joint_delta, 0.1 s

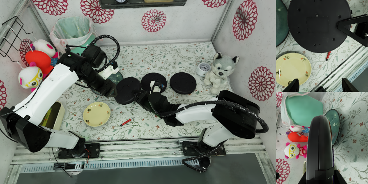R joints 60 85 28 36 16 78, 241 21 138, 70 65 -29, 1 -42 -91, 32. L joints -30 77 79 -77 15 3, 207 138 220, 11 -34 -93, -59 -78 22, 64. Camera -198 -1 832, 55 1 -84, -1 -100 -2

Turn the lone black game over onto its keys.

R491548487533496692468 L500500500500500500501
